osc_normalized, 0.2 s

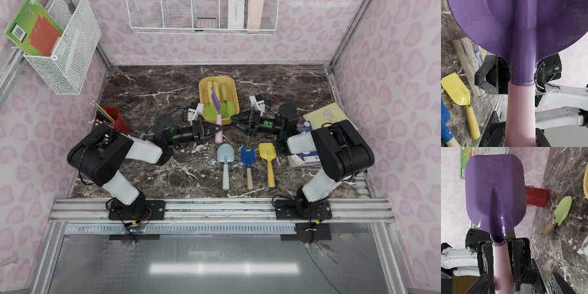R 281 -55 174, 21 98 -4, 18 -8 -98, 52. L 241 -1 180, 17 -99 1, -22 -3 97, 23. Camera -185 -8 877, 46 0 -89, 0 -100 -1

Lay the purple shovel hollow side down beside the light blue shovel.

[0.003, 0.003, 0.000, 0.008, 0.005, 0.003, -0.12, 0.000, 0.000, 0.000, 0.000, 0.000, 0.000, 1.00]
